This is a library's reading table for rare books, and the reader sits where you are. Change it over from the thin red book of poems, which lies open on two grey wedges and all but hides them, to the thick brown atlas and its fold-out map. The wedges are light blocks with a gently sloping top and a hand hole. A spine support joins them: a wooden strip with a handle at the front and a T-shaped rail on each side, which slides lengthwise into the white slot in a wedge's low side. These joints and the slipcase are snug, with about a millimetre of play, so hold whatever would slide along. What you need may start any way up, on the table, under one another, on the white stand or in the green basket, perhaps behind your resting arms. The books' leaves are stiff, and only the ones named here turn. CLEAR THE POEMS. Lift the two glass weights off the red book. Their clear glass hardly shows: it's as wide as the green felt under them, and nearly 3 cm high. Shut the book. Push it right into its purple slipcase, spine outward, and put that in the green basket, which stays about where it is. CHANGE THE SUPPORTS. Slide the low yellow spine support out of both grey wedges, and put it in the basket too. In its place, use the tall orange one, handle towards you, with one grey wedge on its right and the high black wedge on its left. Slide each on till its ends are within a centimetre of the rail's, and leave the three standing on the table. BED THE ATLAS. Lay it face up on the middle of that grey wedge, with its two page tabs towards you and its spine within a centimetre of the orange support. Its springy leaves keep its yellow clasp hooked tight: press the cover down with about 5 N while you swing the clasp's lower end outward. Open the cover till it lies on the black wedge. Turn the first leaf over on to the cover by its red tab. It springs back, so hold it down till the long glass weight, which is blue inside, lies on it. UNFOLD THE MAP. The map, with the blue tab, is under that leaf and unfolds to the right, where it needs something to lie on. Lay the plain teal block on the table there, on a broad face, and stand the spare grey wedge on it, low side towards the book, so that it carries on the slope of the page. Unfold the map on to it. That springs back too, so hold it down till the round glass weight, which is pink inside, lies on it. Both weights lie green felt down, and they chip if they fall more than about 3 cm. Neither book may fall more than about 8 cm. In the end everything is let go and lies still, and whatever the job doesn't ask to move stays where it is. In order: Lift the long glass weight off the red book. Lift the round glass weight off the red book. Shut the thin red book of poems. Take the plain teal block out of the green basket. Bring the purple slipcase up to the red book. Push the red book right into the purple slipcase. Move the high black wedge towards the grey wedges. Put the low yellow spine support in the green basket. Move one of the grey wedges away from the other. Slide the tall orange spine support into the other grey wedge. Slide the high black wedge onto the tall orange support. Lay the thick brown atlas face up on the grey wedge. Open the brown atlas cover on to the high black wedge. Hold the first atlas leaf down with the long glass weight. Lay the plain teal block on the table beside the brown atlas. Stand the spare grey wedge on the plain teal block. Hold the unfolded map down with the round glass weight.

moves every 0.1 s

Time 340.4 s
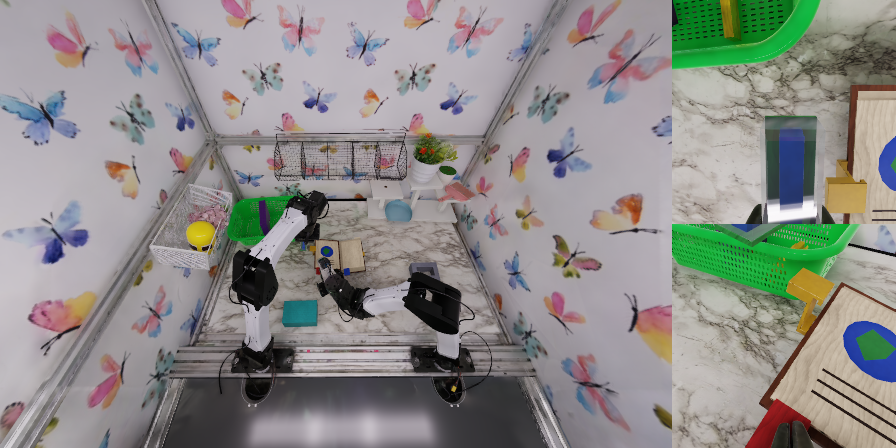C550 R482698352449536578583499555000 L467679378480595526598520504024

R497501498 L503508499498500503490
R497501498 L502508497497500503490
R497501498 L501508497497500503490
R498502498 L501508498497500503490
R499502498 L501507498498500503490
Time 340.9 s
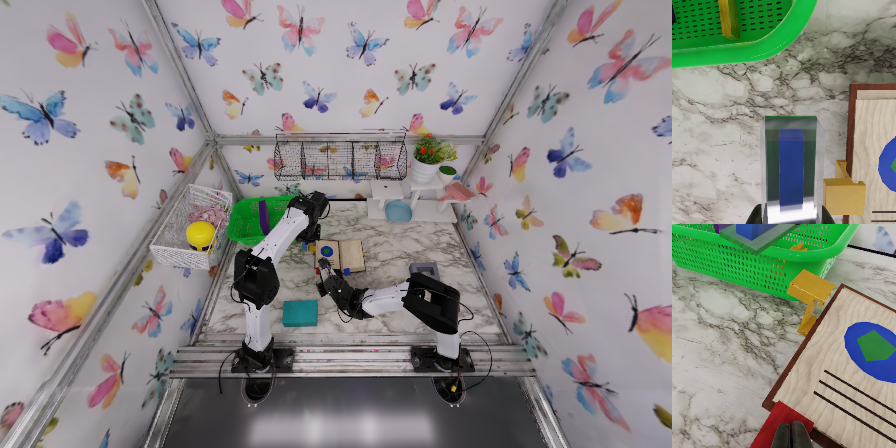C550 R482698351449535579584499554000 L468680378479595524598521504024

R499502499 L501505499
R499502499
R499502499
R500502499
R500502499
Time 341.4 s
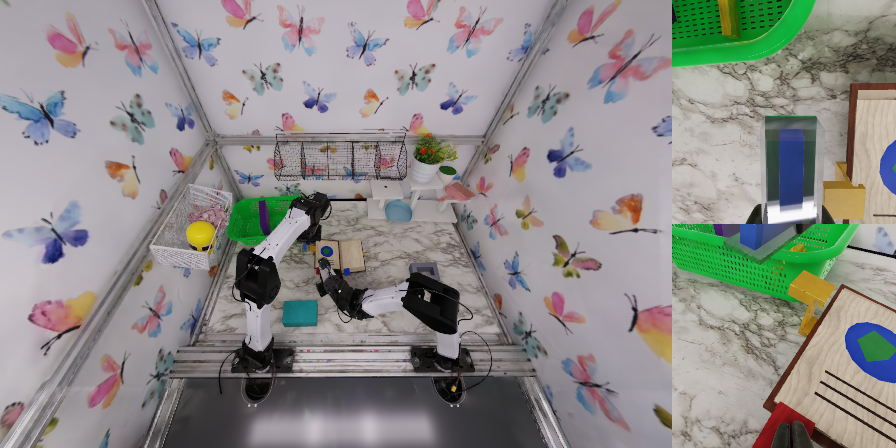C550 R482697351449535579584499554000 L468681378477594524597522504024

hold
R500502499
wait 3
L509498496499499500490
L519496494498499501490
L531494495
L536494497
L532496498
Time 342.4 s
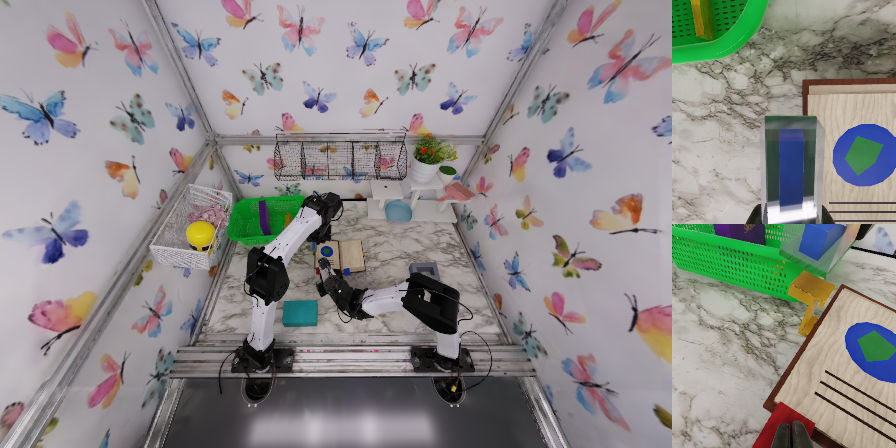C550 R482697351449535579584499554000 L479680378478594525597522502024

L527497498
L521501501500498500490
L518504503501498499490
L512510504502498499490
L510514506503499498490
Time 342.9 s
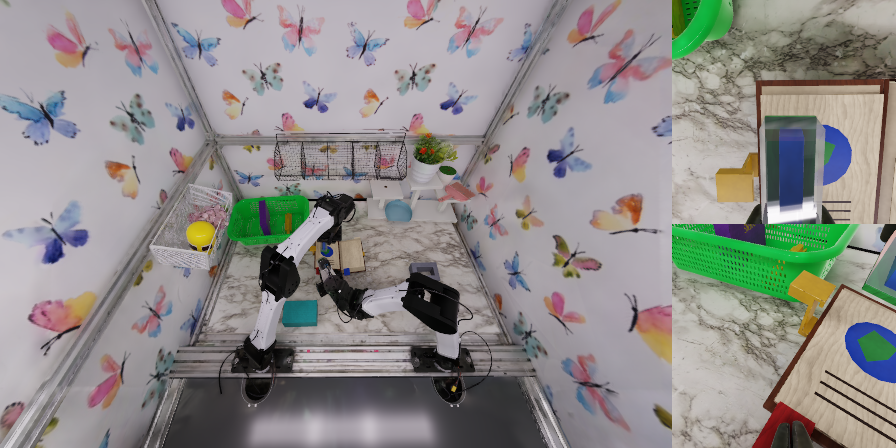C550 R482697351449535579584499554000 L487682378478594524598522504024

L507521506503499498490
L506527505503499498490
L505515505504499498490
L505509504505499497490
L504504504505500497490
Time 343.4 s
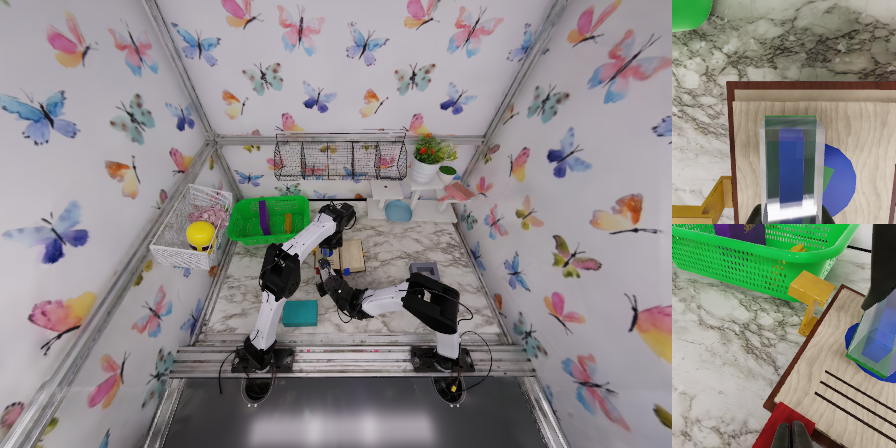C550 R482697351449535579584499554000 L488694379477595523597523505024

L502504502504500498490
L501500501504500498490
L502497502504500497490
L501497501504500498490
L501495500504500498490
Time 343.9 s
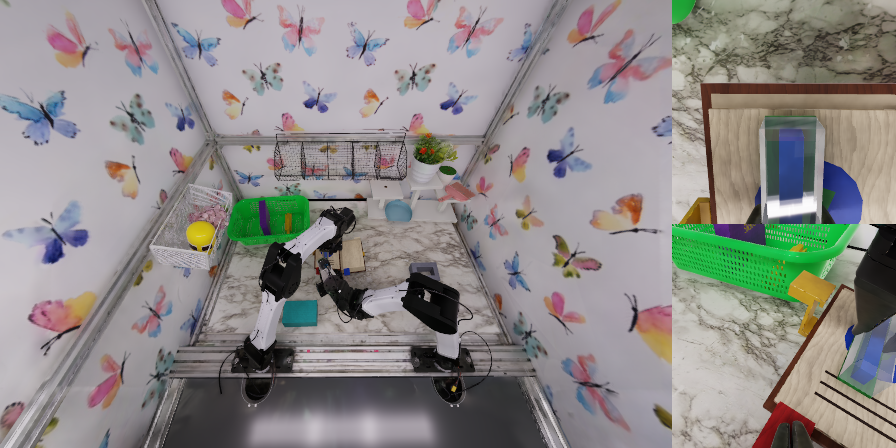C550 R482697351449535579584499554000 L488699378476595523597523505024

L500497499503500498490
L500498499
L499499498
L499501497500500500490
L498501496
